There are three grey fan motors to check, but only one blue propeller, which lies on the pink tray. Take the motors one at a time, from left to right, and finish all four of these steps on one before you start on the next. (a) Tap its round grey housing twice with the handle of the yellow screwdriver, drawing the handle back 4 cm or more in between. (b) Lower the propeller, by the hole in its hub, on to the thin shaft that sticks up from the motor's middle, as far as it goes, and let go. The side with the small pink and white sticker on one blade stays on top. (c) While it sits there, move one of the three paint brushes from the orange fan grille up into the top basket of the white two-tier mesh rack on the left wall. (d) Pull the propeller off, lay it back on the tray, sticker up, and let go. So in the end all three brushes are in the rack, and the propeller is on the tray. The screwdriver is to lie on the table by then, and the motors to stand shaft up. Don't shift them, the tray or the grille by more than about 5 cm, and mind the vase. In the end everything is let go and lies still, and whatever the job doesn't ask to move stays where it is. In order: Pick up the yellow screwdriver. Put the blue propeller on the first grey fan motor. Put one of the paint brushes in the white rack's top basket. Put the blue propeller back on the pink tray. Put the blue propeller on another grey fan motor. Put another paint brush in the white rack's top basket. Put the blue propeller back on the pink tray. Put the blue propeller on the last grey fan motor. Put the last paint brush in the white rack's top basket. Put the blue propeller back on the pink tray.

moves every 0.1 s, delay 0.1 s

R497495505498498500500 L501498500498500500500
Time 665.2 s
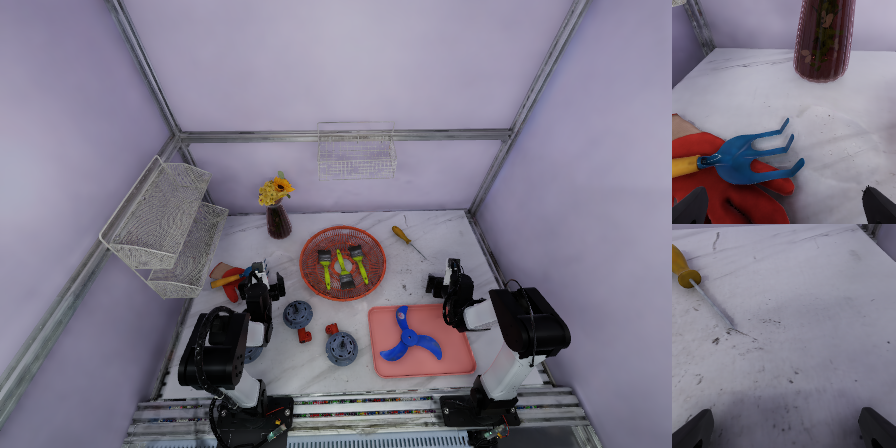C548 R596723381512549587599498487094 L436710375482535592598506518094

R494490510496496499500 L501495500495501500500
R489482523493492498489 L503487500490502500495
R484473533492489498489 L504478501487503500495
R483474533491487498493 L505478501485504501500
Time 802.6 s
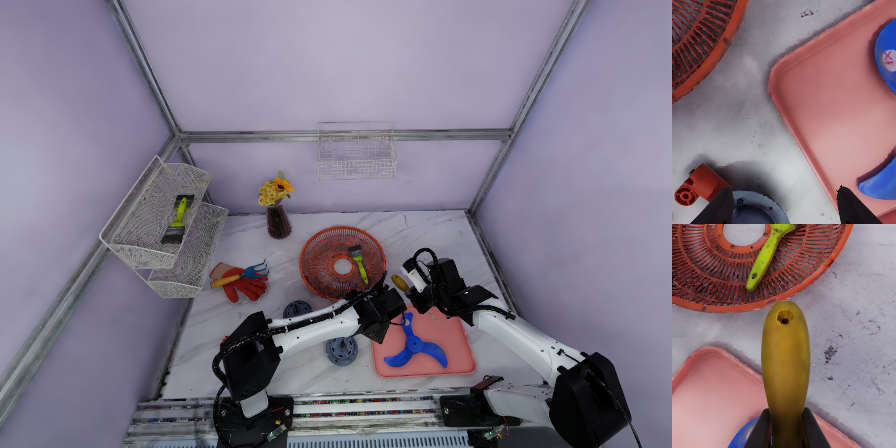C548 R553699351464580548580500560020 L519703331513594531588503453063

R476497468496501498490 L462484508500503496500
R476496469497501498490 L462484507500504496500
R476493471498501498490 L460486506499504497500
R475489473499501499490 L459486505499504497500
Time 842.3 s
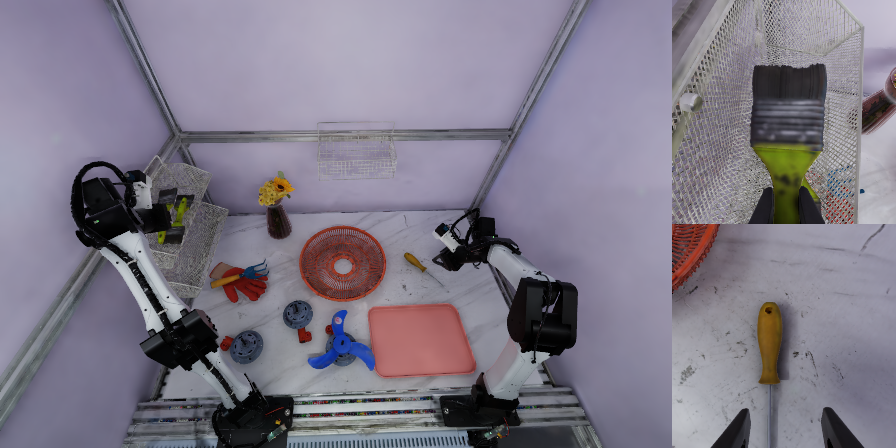C548 R589703389458579545575502566047 L382638380491565576599496515015

L502495512503504504490
L504493510503503504490
L505494510502503504490
L504496511501503504490
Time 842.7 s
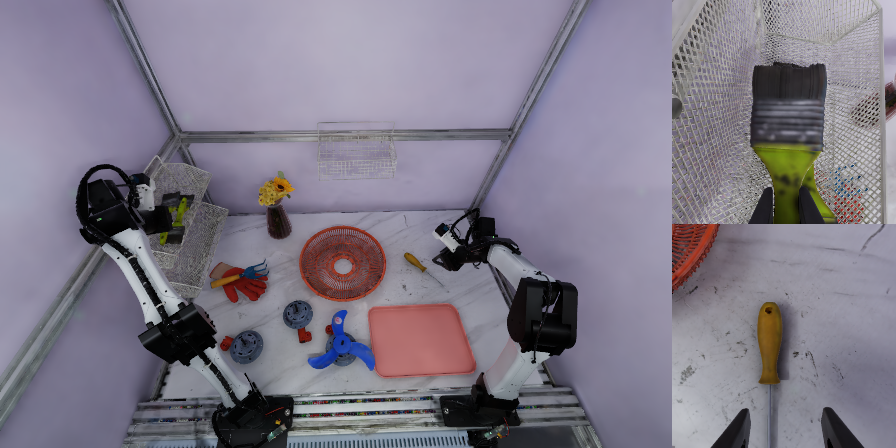C548 R589703389458579545575502566047 L382642382492567574599496514015

L503496510501502504490
L503494507501501504490
L505492505502501504490
L505494506501502503490
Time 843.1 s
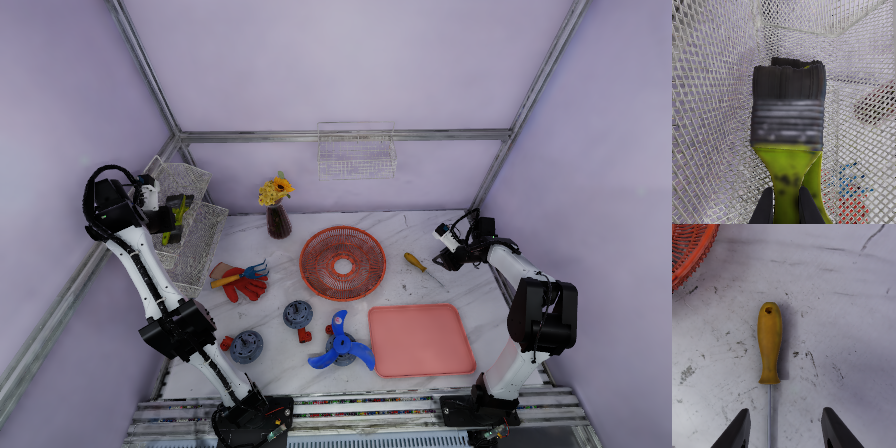C548 R589703389458579545575502566047 L381645384492569572599497514015

L505496507501502503490
L506496507501502502490
L505496507501502502490
L505496507501502502490
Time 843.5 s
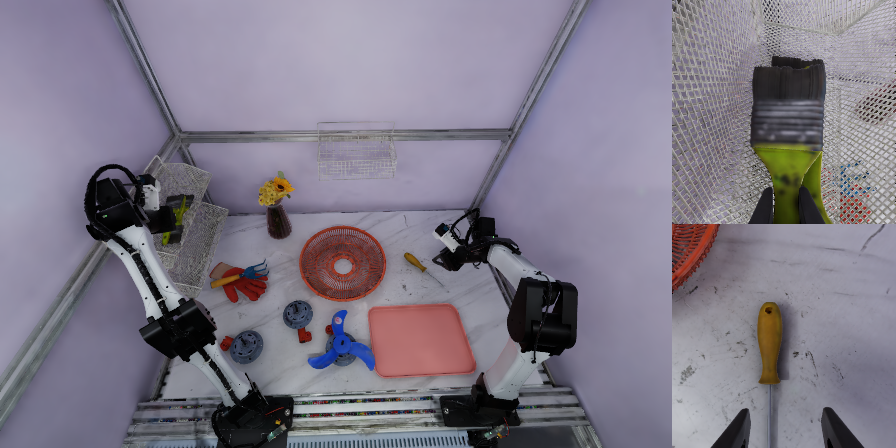C548 R589703389458579545575502566047 L381645384491569572599498514015

L506496507502502502490
L506496507502502501490
L506496507502502501490
L505495507502502501490
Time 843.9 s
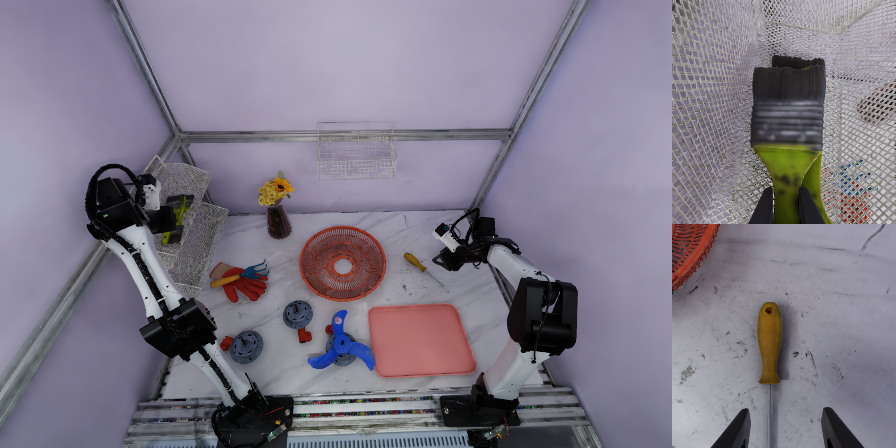C548 R589703389458579545575502566047 L381645384490570571599499514015

L505495506502502501490
L504495506502502500490
L501496502
L500496500
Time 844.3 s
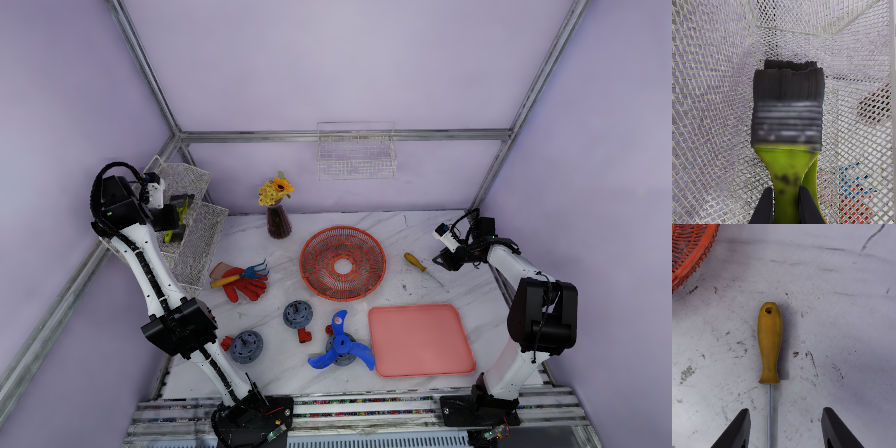C548 R589703389458579545575502566047 L383645386491569571599500512015

L500496498
L500496498
L500496498
L499497498
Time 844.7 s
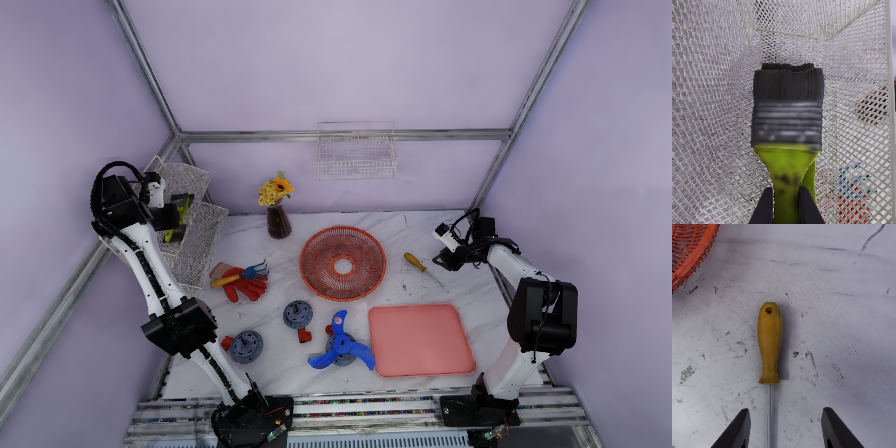C548 R589703389458579545575502566047 L383645386492569572599500511015

L498497498
L498498498
L498499498
L499500498
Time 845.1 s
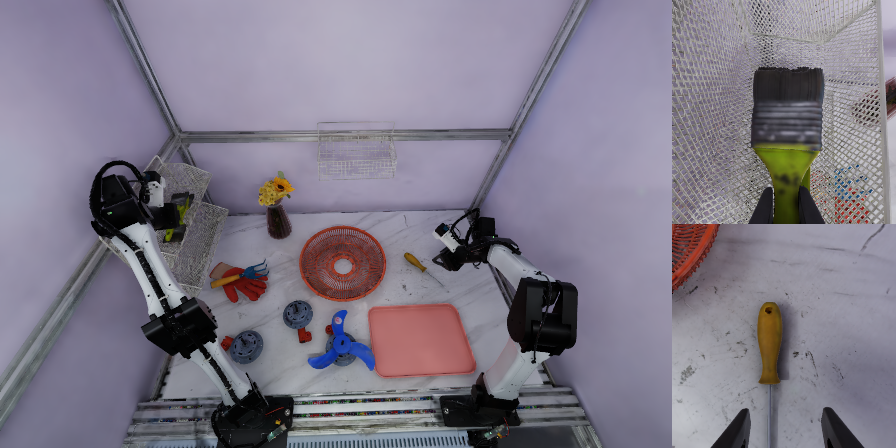C548 R589703389458579545575502566047 L383644386493568573599499511015

L499500498
L499500498
L499500498
L499500498
L499500498
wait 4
L499500499500500501519
L499500499500500501520
L500500499500500501517
hold
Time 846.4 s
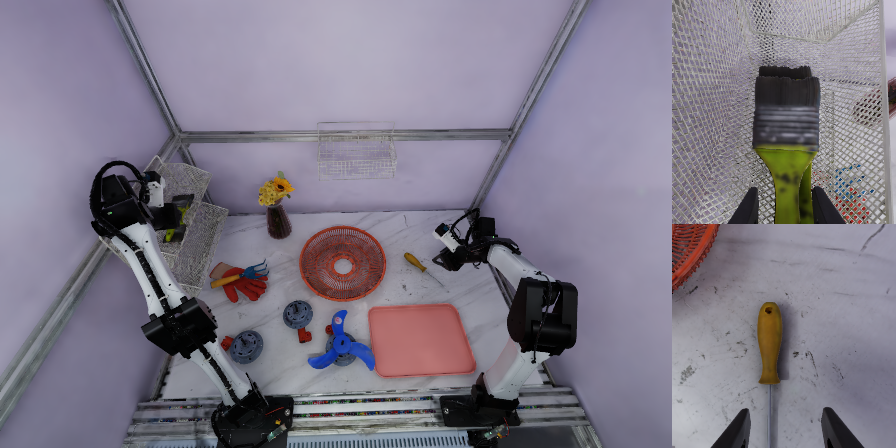C548 R589703389458579545575502566047 L383645386493569572599499511034

hold
L500495499
L500495500
L500486496504500501500
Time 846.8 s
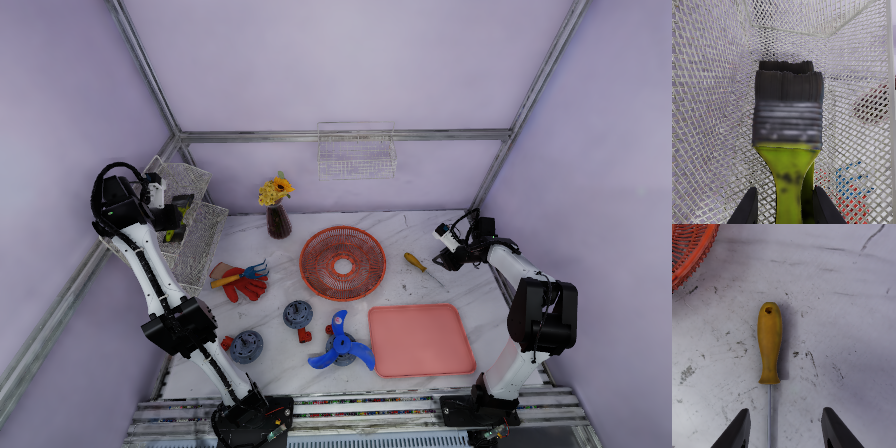C548 R589703389458579545575502566047 L383646386493569572599499511034

L500478493507500501500
L500465487511500501500
L502455484514501501500
L512454482514502501500
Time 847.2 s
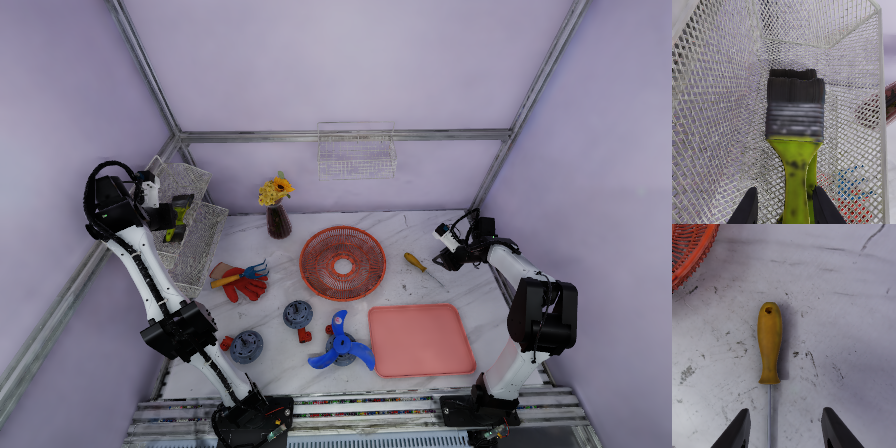C548 R589703389458579545575502566047 L382638382489564576599501514034

L521458482513503500500
L534473484507503498500
L541486486502503497500
L543498489497502496500
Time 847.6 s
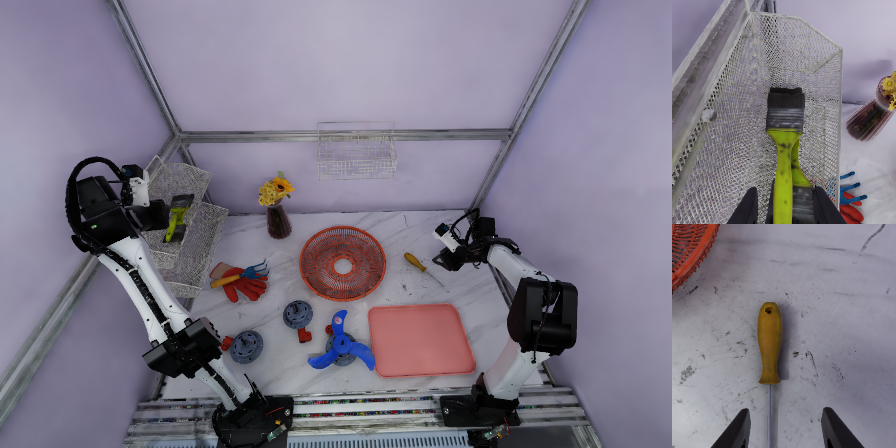C548 R589703389458579545575502566047 L387627375487556582599503514034

L546506491494502496500
L544510489491500496500
L542512485490499496500
L541512483490498497500
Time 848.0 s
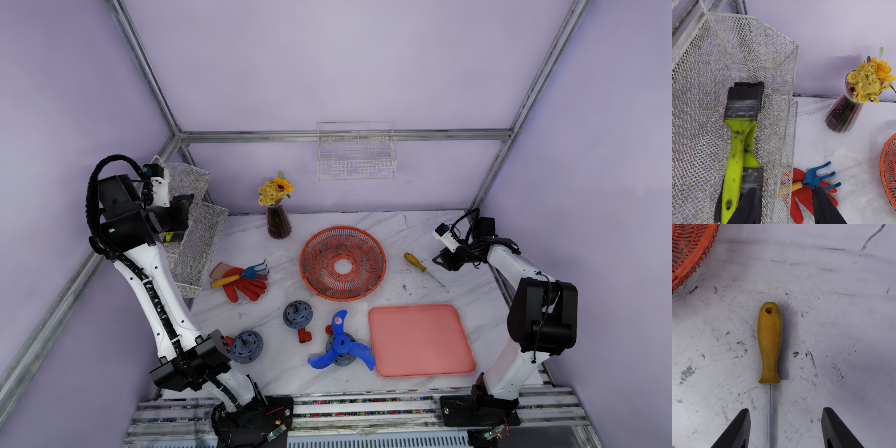C548 R589703389458579545575502566047 L404625372491559580600502509034

L541514481489498497500
L540517480489498497500
L538520481489499498500
L535526480488500498505
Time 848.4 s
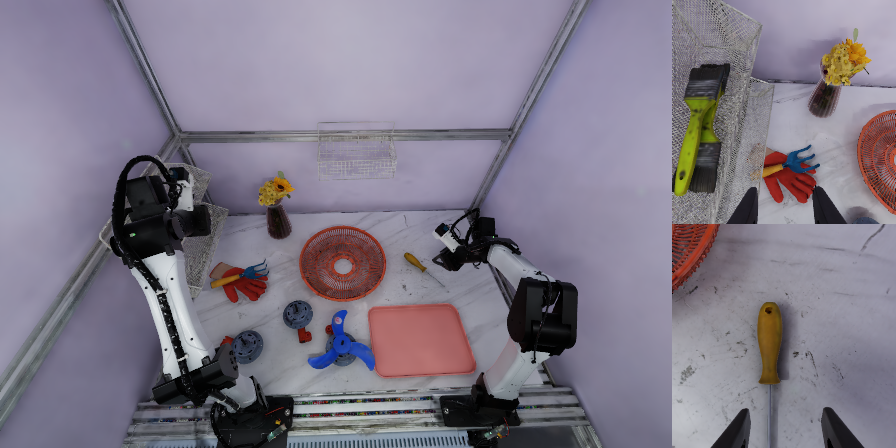C548 R589703389458579545575502566047 L418627367493564576600502508034

L533528480488501499505
L531531479489502500505
L530533479489503500500
L529532479490504501500
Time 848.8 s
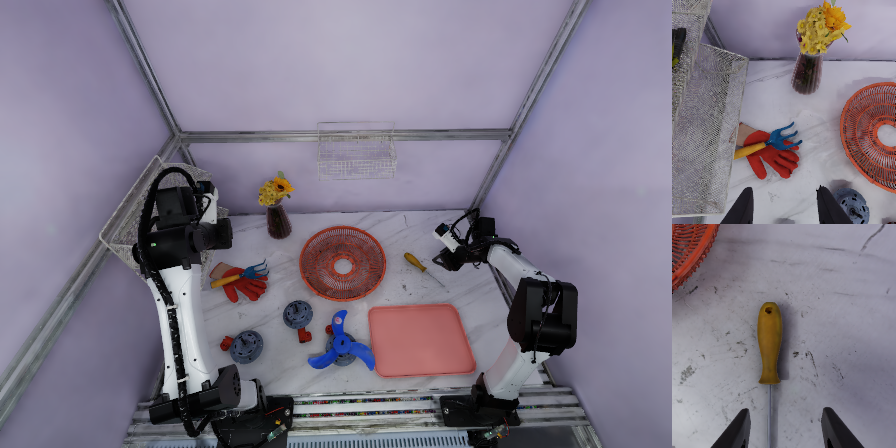C548 R589703389458579545575502566047 L429634361497570571600502503039

L528530482491505501500
L529530482491505501500
L529530483492505501500
L529529483492505501506
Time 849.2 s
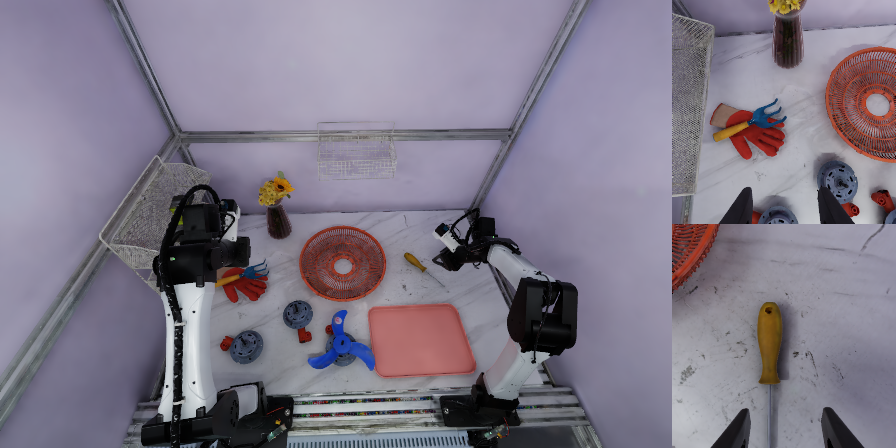C548 R589703389458579545575502566047 L441644353502577564600503494040

L529528483493505501506
L529527484493505500506
L529528484493505500500
L529528485493505500500
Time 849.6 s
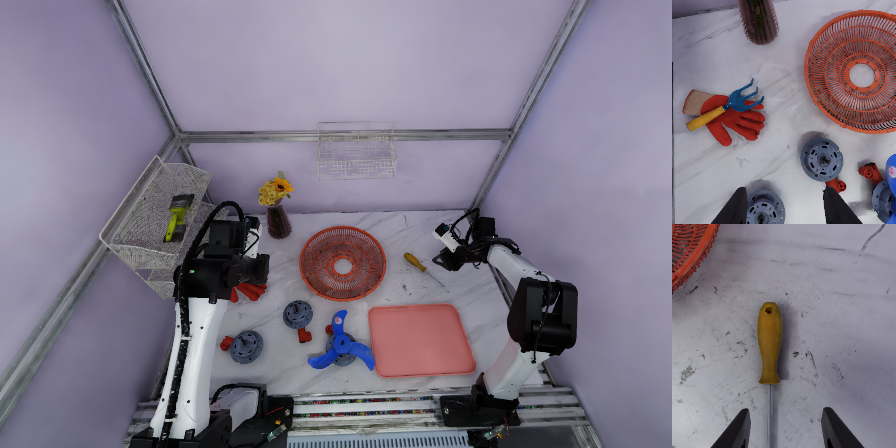C548 R589703389458579545575502566047 L451653346507581558599503484048

L529528485493505501500
L529528484493505501505
L529527484494505501505
L528528484494504501505
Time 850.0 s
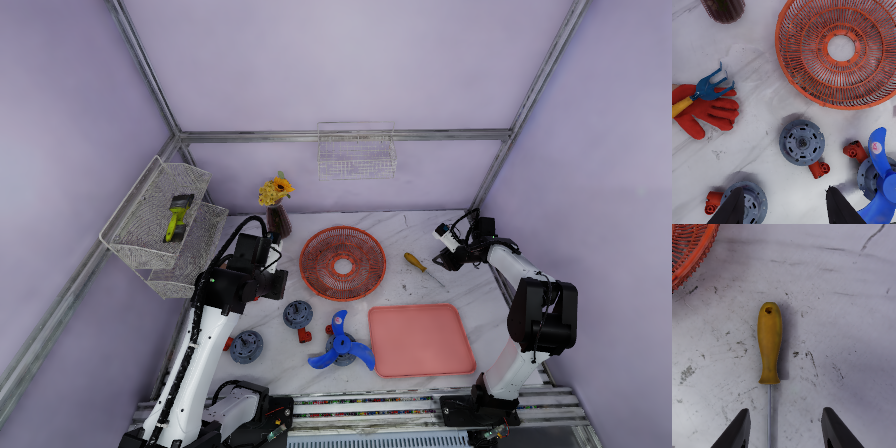C548 R589703389458579545575502566047 L460660341512585552597502475051

L528527484494504501500
L529527484494504501500
L529527484495504501500
L529528484495503502500
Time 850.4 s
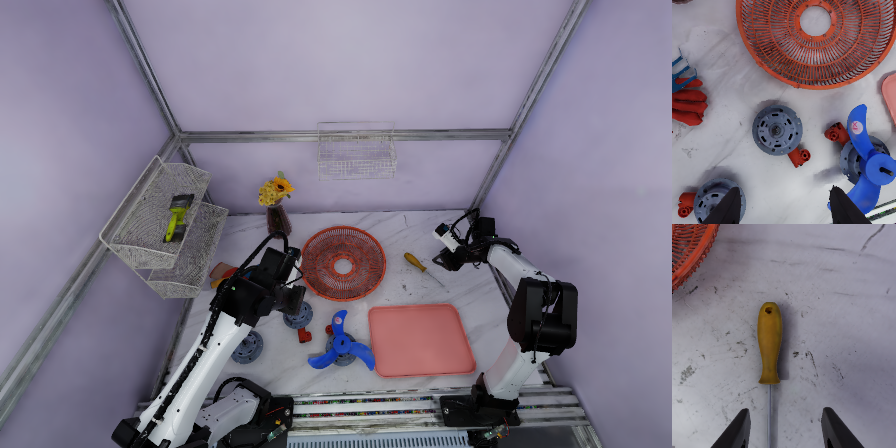C548 R589703389458579545575502566047 L472670334516588545594500465054

L528528484495503503500
L529527484496503503506
L529528484495503504506
L529530484495503504506
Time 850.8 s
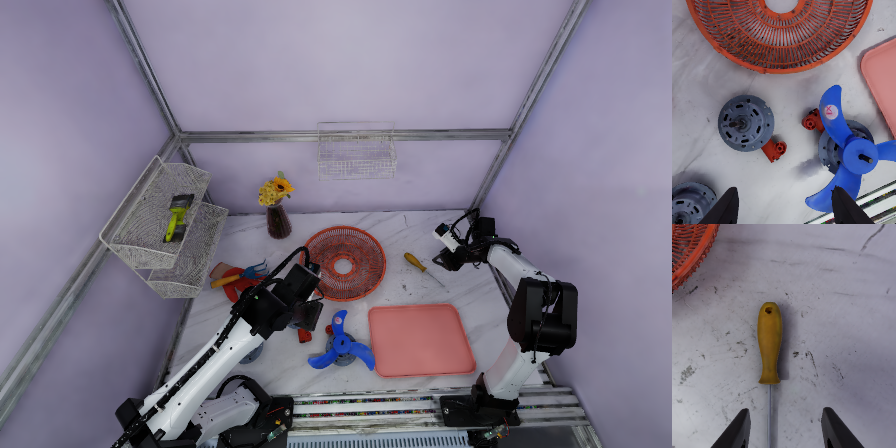C548 R589703389458579545575502566047 L482677327519590539590499457060

L529531485495503505500
L529532484495503505500
L528530485496503505500
L519523491497501504500
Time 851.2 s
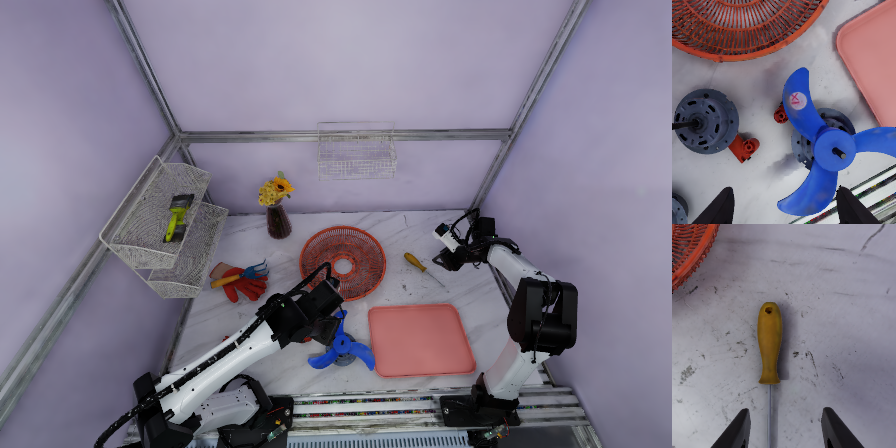C548 R589703389458579545575502566047 L492686321520592533587499450062

L515520493497501504500
L513517493498501504500
L514518491497502505500
L512519491497502505500
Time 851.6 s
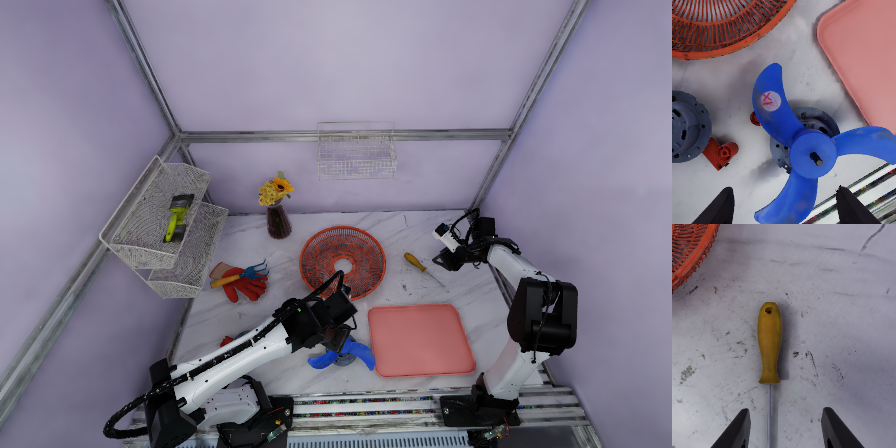C548 R589703389458579545575502566047 L497690318521593531585498447062

L507516494498500505500
L505515495498500504505
L504514495498500505505
L504514495498500505500
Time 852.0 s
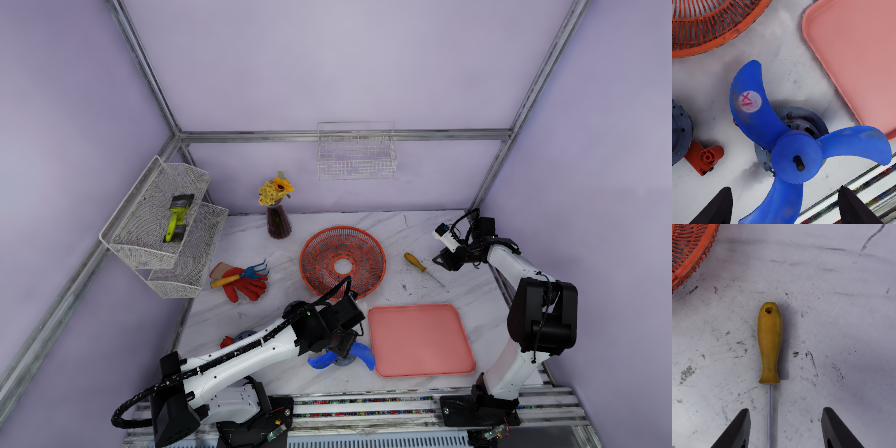C548 R589703389458579545575502566047 L500692317522593530584498446067

L504515494498501506500
L504515494498501505500
L502514495498501505500
L500512496498500505500
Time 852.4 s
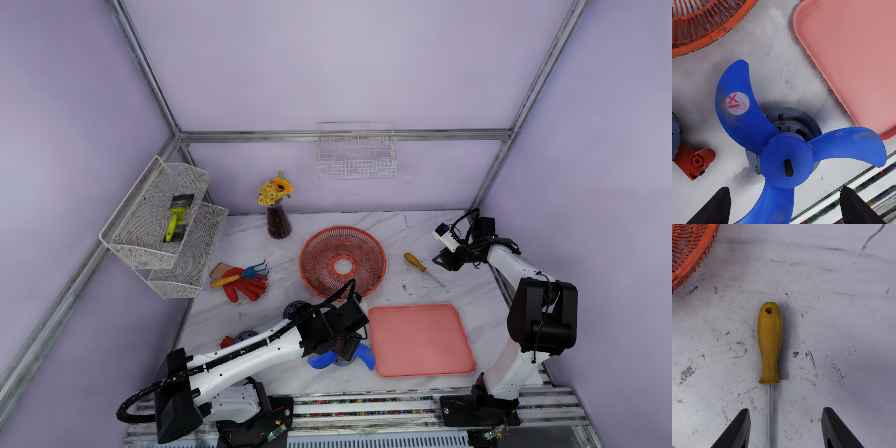C548 R589703389458579545575502566047 L502693316522593529583498444067

L499510496498500505500
L498510496498500506500
L498510497498500506500
L497510497498500506500
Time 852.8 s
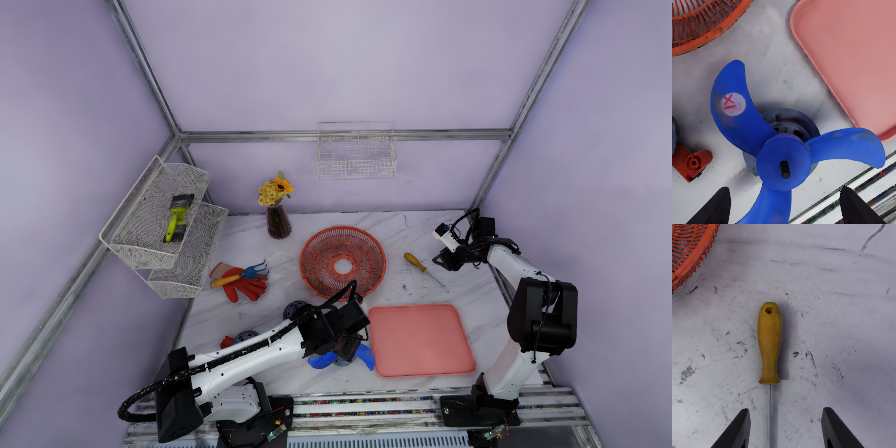C548 R589703389458579545575502566047 L503694316522593529583498444067

L497509497498499505500
L497507497499499504500
L496504498499499503500
L496502499
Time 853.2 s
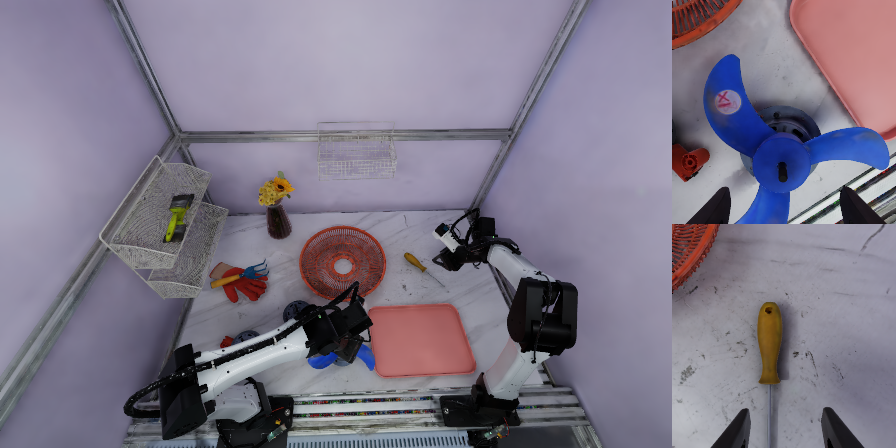C548 R589703389458579545575502566047 L503696315520594527583499444067

L496502500
L497501500
hold
hold
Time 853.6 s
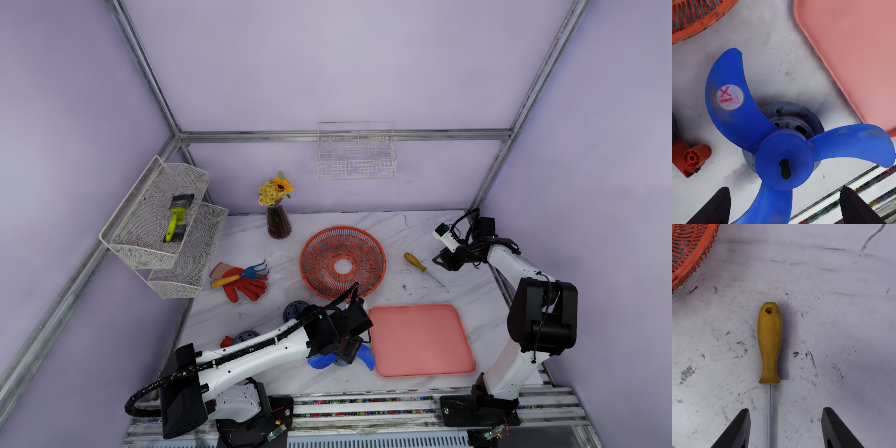C548 R589703389458579545575502566047 L502696315518595527583500445067

hold
hold
L500509501502500499500
L500516501504500499500
L501516501504500498500
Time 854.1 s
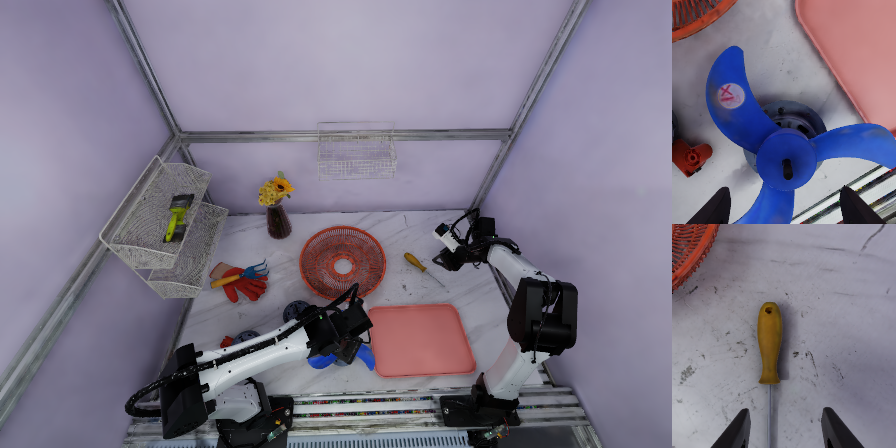C548 R589703389458579545575502566047 L501698315516595527584501445067

L505511502504501496500
L509506504504501494500
L509506504504501494500
L508505503504501495500
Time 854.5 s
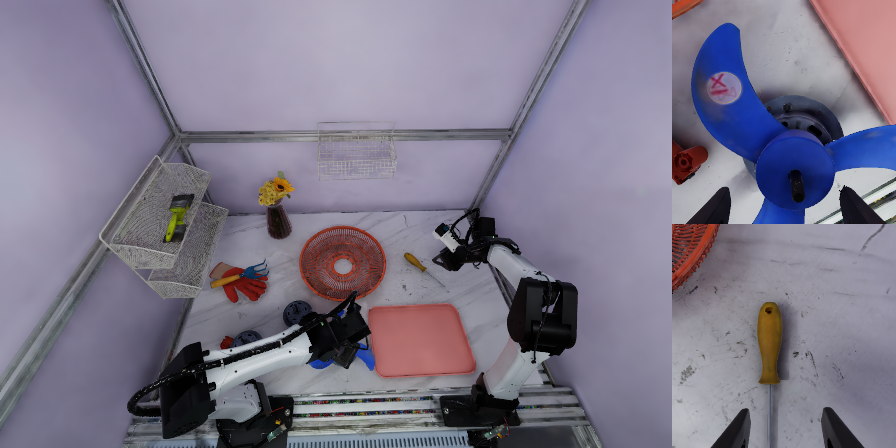C548 R589703389458579545575502566047 L500704315515595528584503445067

L508501503504501495500
L508500502503501495500
L507501502502500496500
L506504502502500496500
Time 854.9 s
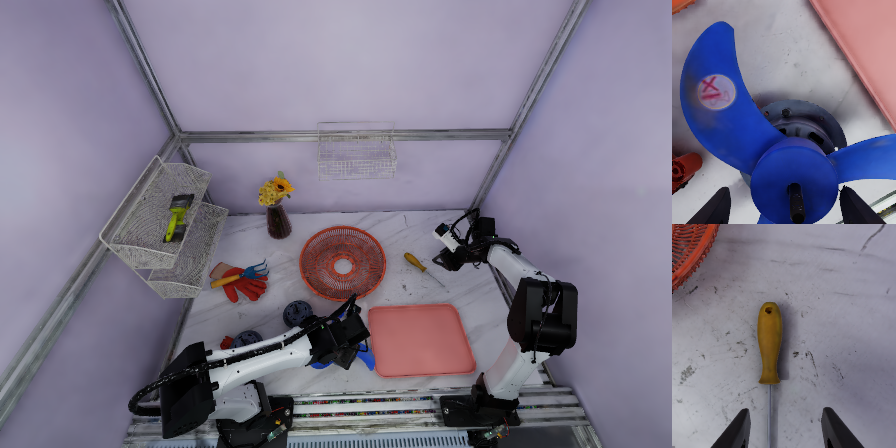C548 R589703389458579545575502566047 L501707315516594530583503445067

L506504501502500497500
L505502501502501497500
L506499501502501497500
L505498501501501497500
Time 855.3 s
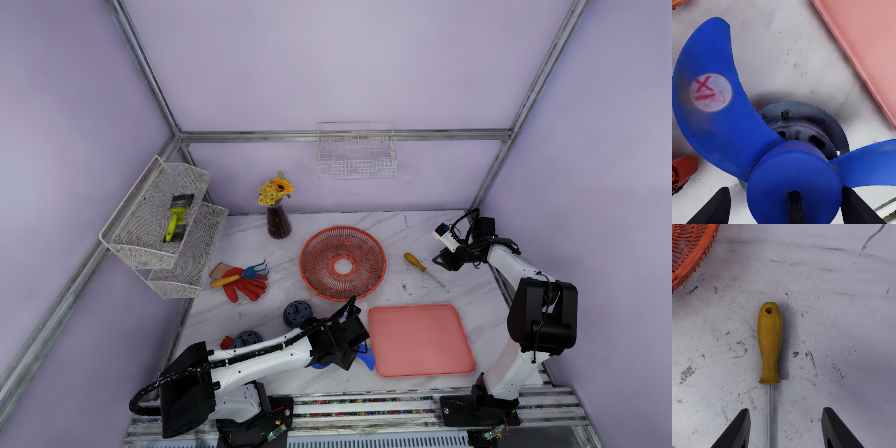C548 R589703389458579545575502566047 L501708315517594530584503445067

L505498501
L504498501
L504498500
L503499500
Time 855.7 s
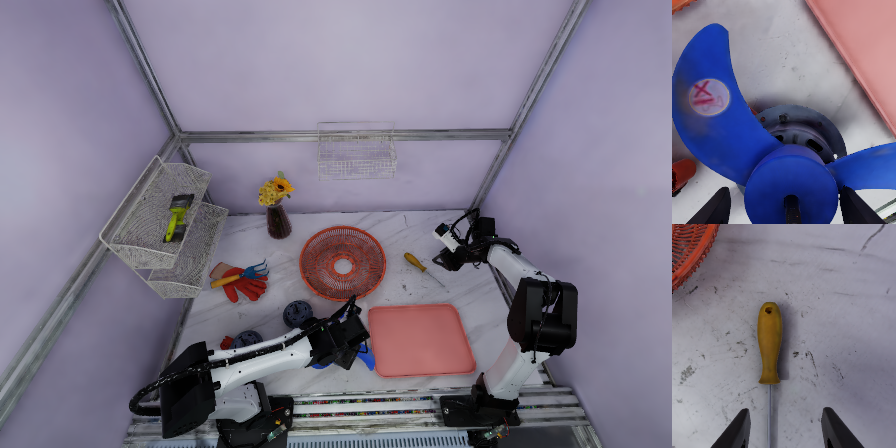C548 R589703389458579545575502566047 L502708316518593531584502445067

L502499500
hold
hold
hold
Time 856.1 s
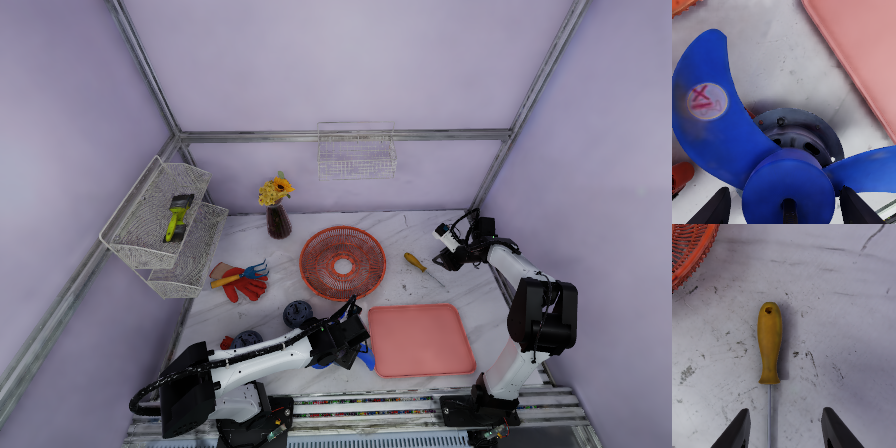C548 R589703389458579545575502566047 L502708316518593531584502445067

hold
L500499499500500500460
L500499499500500500460
L499500499500500500460
L499500499500500500460
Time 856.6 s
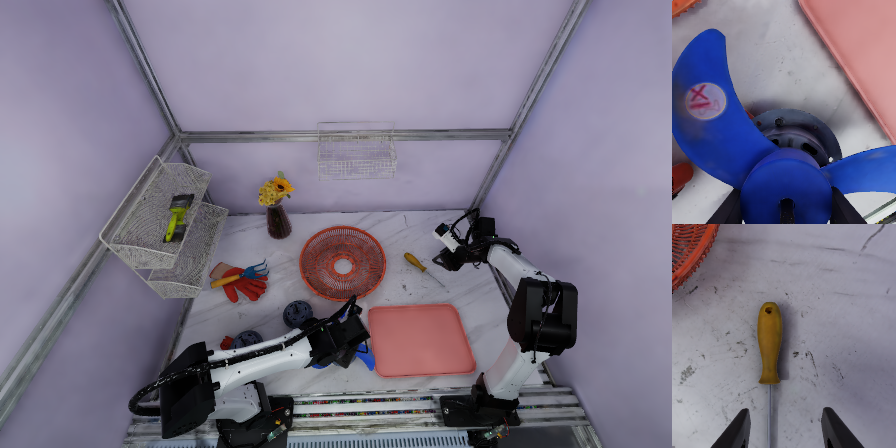C548 R589703389458579545575502566047 L502708316519593531583502445051

L499500499500500500460
L500495500
L499490500
L500480500
L500469500
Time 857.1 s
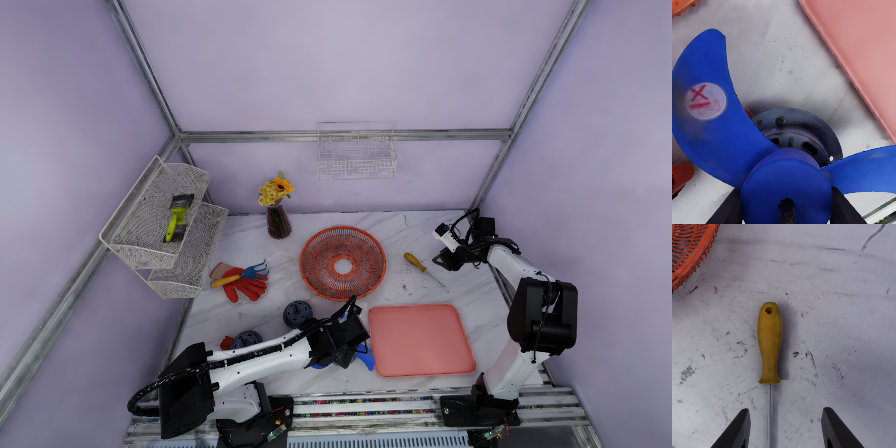C548 R589703389458579545575502566047 L502707315519593531583502445051

L501461500
L499460499
L505465499
L511469499
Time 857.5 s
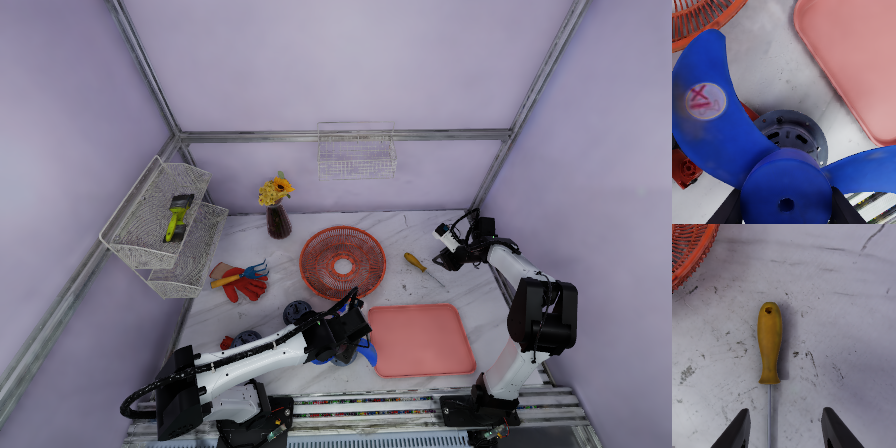C548 R589703389458579545575502566047 L503695316521592532583501445051

L525482500498499503490
L534497501498498504490
L540507503498497504490
L541508504499496502490
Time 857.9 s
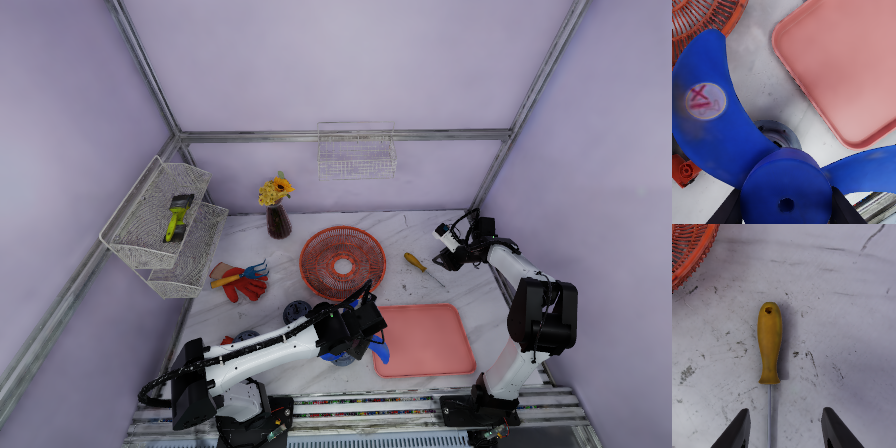C548 R589703389458579545575502566047 L513692315519594530582501442051

L543507506500495500490
L545507507500495499490
L545513508501495499490
L544518508501496499490
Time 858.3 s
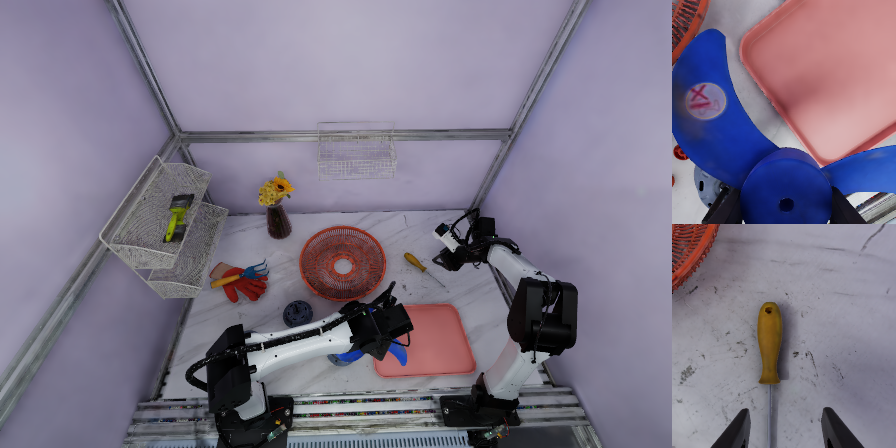C548 R589703389458579545575502566047 L524694316517594528582501443051

L543521508501496499490
L544522508501496498490
L545522508501496498490
L545522508502496498490
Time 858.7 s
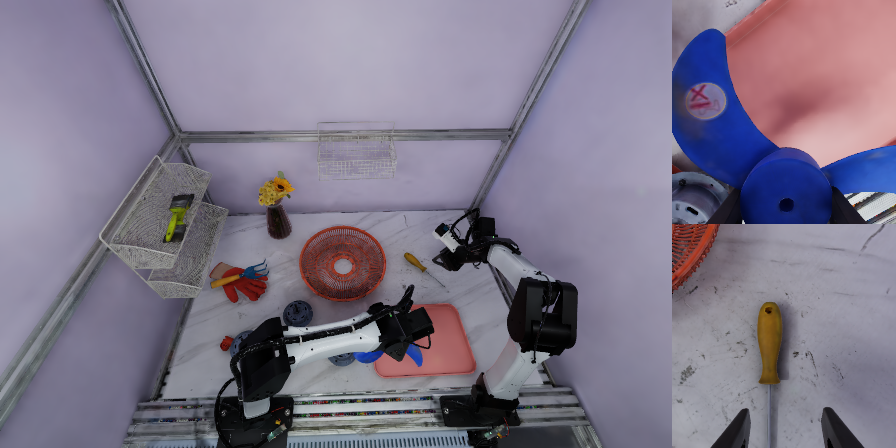C548 R589703389458579545575502566047 L536702317516595527583502444051

L545523507502496498490
L544523507502496498490
L531517507501496499490
L526517507501496499490
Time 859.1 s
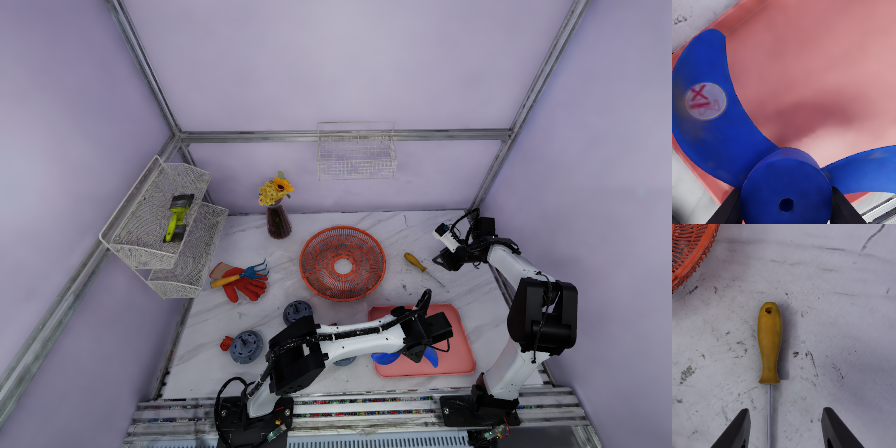C548 R589703389458579545575502566047 L549709318517595527583501445051

L521517506501497499490
L522518506501497499490
L519518505
L514518504
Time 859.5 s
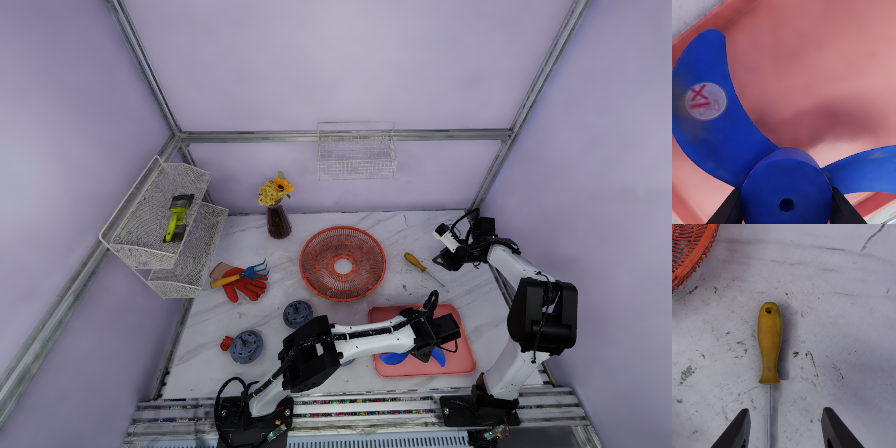C548 R589703389458579545575502566047 L555713319517595527584500446051

L510517504
L508516504
L506517504
L504520503
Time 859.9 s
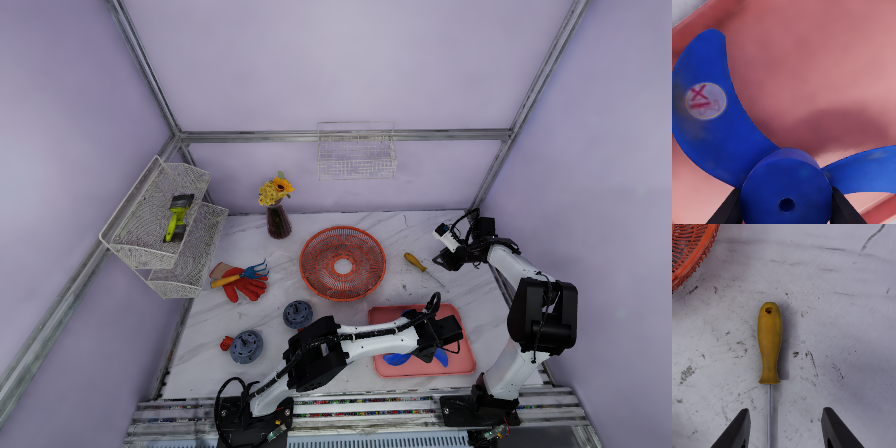C548 R589703389458579545575502566047 L557715319519594527584499446051

L502522503501498502490
L500524502501498503490
L500523502501498503490
L499519502501498503490
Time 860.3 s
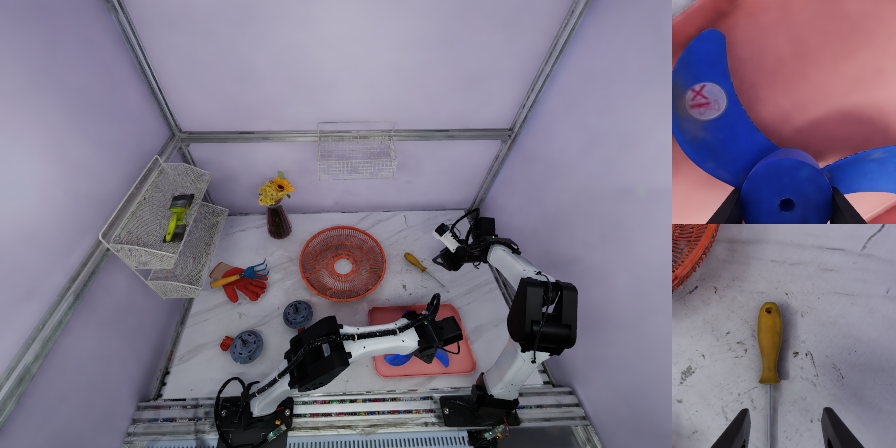C548 R589703389458579545575502566047 L558718319519594527584499446051

L500516503501498502490
L499514503501497502490
L499514503501497502490
L498514503501498503490
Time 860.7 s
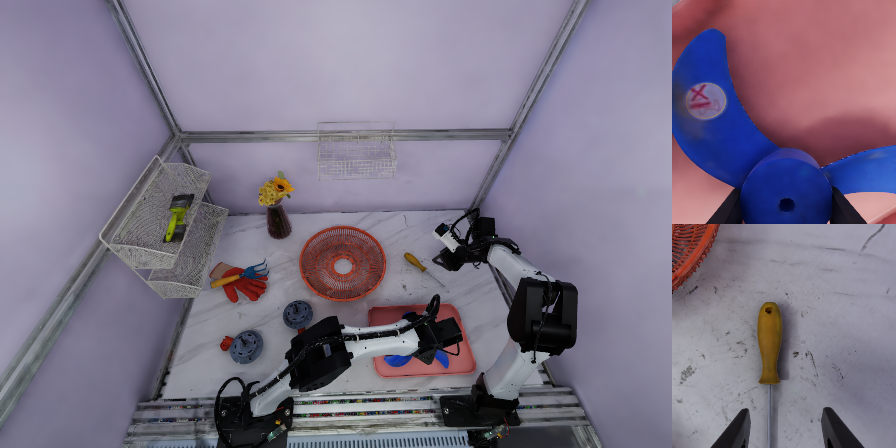C548 R589703389458579545575502566047 L558718319519594527584499446051

L498512503501498503490
L498508502
L499503501
L500499501
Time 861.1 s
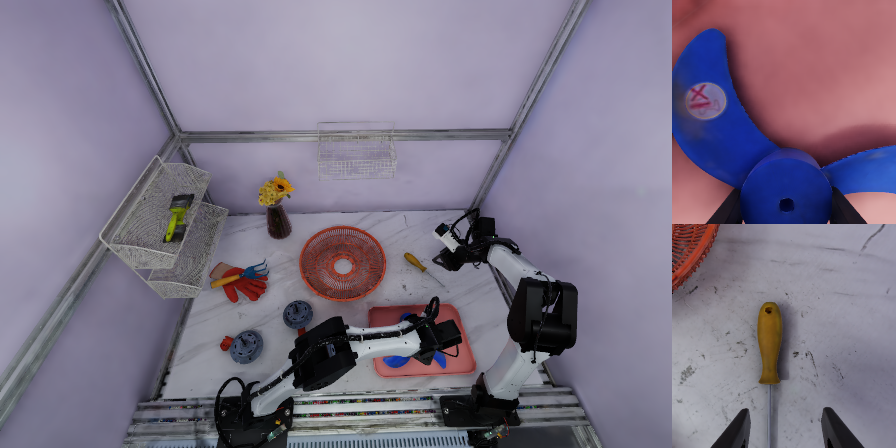C548 R589703389458579545575502566047 L557722320516595528585501448051

hold
hold
hold
L501499500500500500514
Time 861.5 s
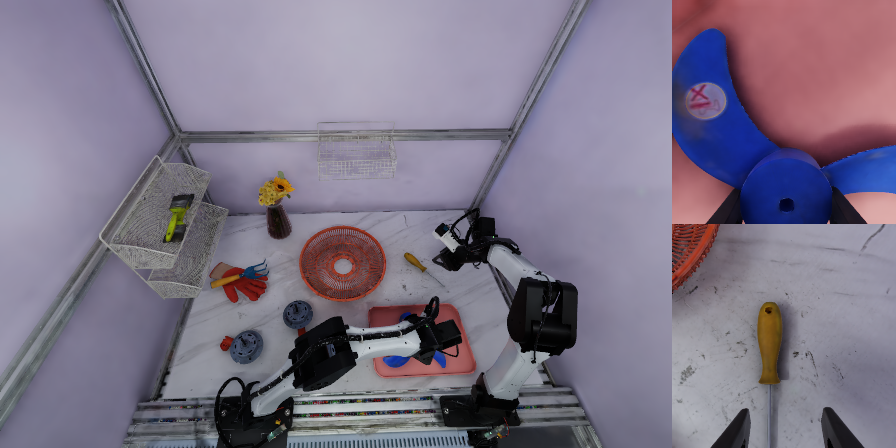C548 R589703389458579545575502566047 L557722320516594529585501448051

L501499500500500500514
L501499500500500500513
hold
hold
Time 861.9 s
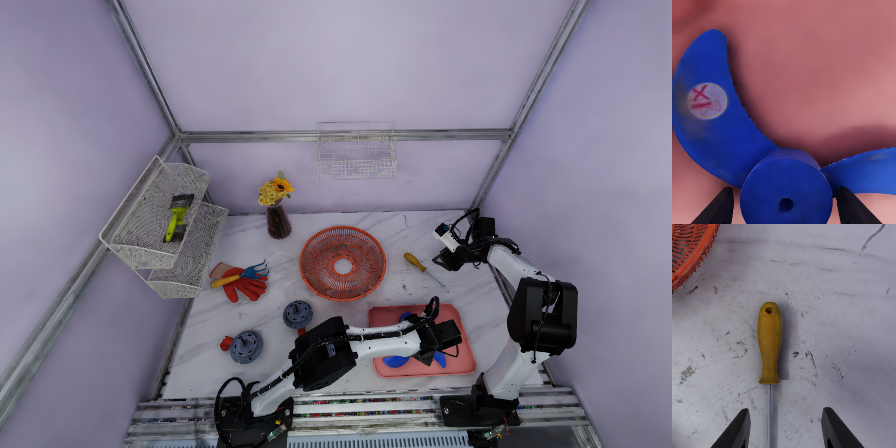C548 R589703389458579545575502566047 L557722320516594529585502448063

hold
L500489499
L500479499
L493463501
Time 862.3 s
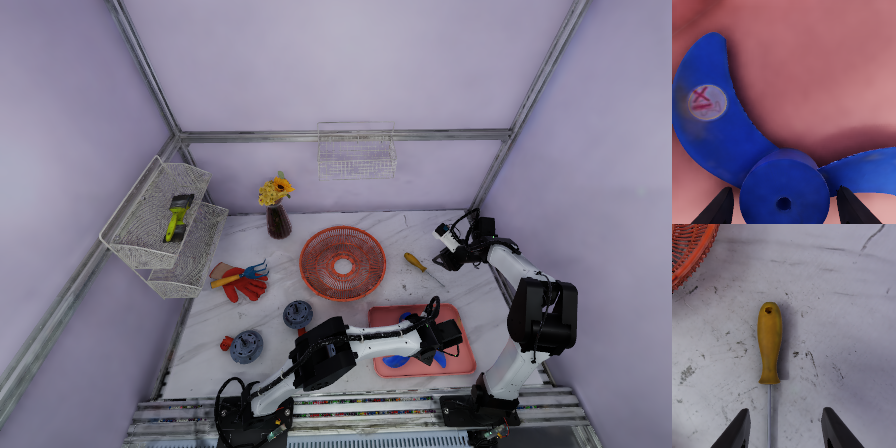C548 R589703389458579545575502566047 L558720320516594529585501448063

L486451502
L470440504
L459427506
L467437506500501497500
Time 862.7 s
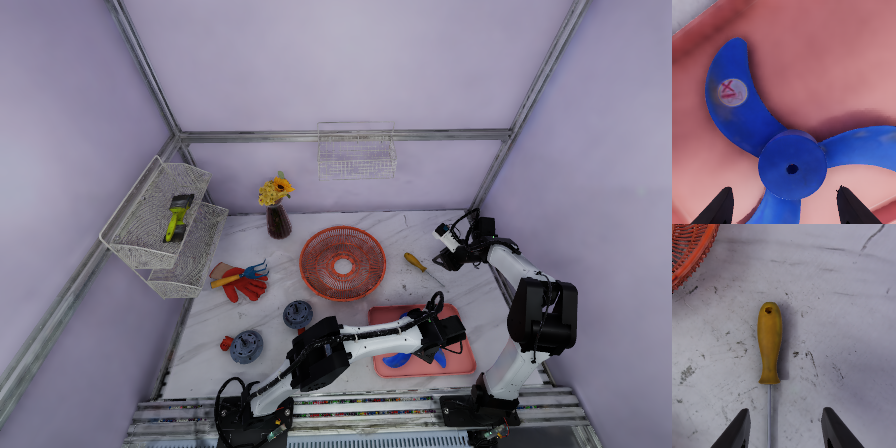C548 R589703389458579545575502566047 L554709319514595528585503448063

L467444508
L467457507
L474473503498502502500
L482479501
